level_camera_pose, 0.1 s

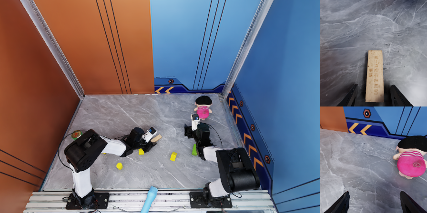R 188 789 520, -13 39 91, 98 -6 17, 79. L -61 884 455, 60 65 46, 61 0 -80, 51. Camera 899, -1 76 65, 100 1 0
R547697380487539591598494517079 L485721364560565546561500420051

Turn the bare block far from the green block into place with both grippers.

R533697380452542577583493556073 L485721364561565546560500420050
